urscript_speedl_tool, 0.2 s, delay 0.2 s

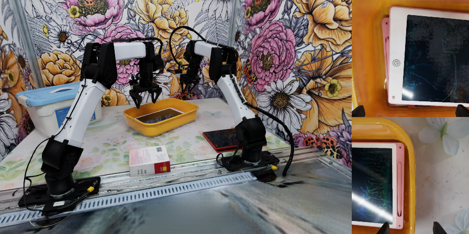R 58 271 1029, -25 96 14, 73 9 68, 46. L -140 282 842, -7 99 12, 69 -3 72, 91. Camera 411, 0 39 92, 100 0 0

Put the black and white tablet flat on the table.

speedl(in_tool([-0.002, -0.002, 0.000, 0.00, -0.01, 0.00]), a=5) # right
rq_move(130) # right
speedl(in_tool([0.001, 0.003, 0.001, 0.00, 0.00, 0.00]), a=5) # left
rq_move(1) # left
